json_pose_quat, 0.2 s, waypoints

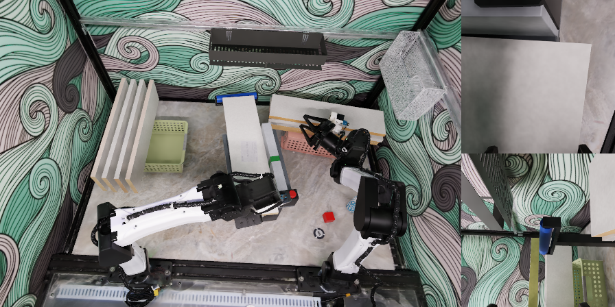R 473 -219 237, 69 72 2, 3 0 -100, 51. L 151 -35 259, 32 -29 -90, -93 -25 -25, 50. Camera -122 28 1000, 51 0 -86, 4 -100 2
{"right": {"position": [0.473, -0.219, 0.237], "rotation": [0.661, -0.651, 0.253, -0.274], "gripper": 0.051}, "left": {"position": [0.151, -0.035, 0.259], "rotation": [0.013, 0.761, -0.610, 0.219], "gripper": 0.050}}

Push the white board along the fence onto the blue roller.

{"right": {"position": [0.474, -0.181, 0.232], "rotation": [0.682, -0.687, 0.182, -0.169], "gripper": 0.052}, "left": {"position": [0.188, -0.032, 0.266], "rotation": [0.016, 0.755, -0.611, 0.237]}}
